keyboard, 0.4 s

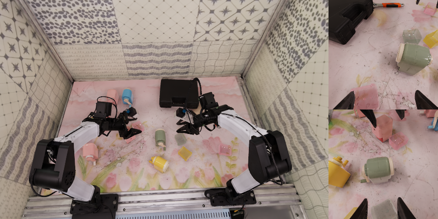R 75 760 395, -78 62 1, 5 5 100, 38. L -134 787 420, 78 57 27, 35 -3 -94, 76. Camera 906, 0 84 55, 100 0 0

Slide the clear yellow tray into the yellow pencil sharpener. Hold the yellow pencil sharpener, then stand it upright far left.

R> d21 f8 s37 e15 l3 z18 L> d19 f2 s48 k1 e15
